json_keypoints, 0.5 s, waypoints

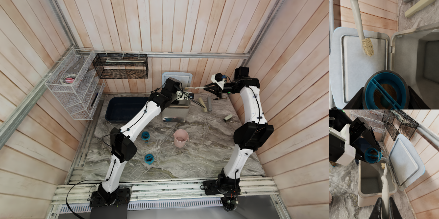R 456 -252 343, 41 85 -34, 90 -31 31, 9. L 482 -89 291, 74 -43 -51, -56 2 -83, 56. Camera -92 52 865, 61 -8 -79, -9 -100 3
{"right": {"points": [407.2, -353.3, 384.1, 443.3, -247.2, 339.0, 469.3, -256.2, 347.9]}, "left": {"points": [392.3, -38.0, 352.4, 460.2, -88.7, 259.2, 503.1, -89.8, 322.4]}}

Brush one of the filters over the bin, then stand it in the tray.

{"right": {"points": [389.5, -322.2, 393.4, 426.8, -215.2, 352.7, 445.0, -221.4, 358.1]}, "left": {"points": [395.3, -40.4, 356.3, 477.0, -92.9, 283.6, 496.5, -91.7, 313.4]}}
